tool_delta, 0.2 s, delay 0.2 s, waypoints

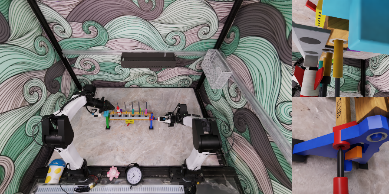R 119 821 485, -76 56 32, 0 -50 87, 13. L -223 715 511, 74 65 16, -26 6 96, 6. Camera 896, 1 76 65, 100 -1 0

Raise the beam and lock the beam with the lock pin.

R499501500500499500487 L500500500500500499499
